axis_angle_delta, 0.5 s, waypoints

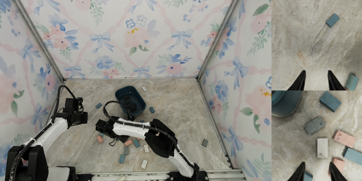R 246 31 50, 35 -26 -90, -67 -74 -4, 44. L 332 293 102, 50 0 -87, -1 -100 -1, 37. Camera -113 -22 907, 63 -2 -78, -2 -100 0

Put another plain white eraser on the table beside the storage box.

right position: -0.2 -1.1 -0.4; rotation: -1.00 0.05 -0.02 3.0
left position: 0.0 0.0 0.0; rotation: -0.60 -0.54 0.59 0.1; gripper: 3.7
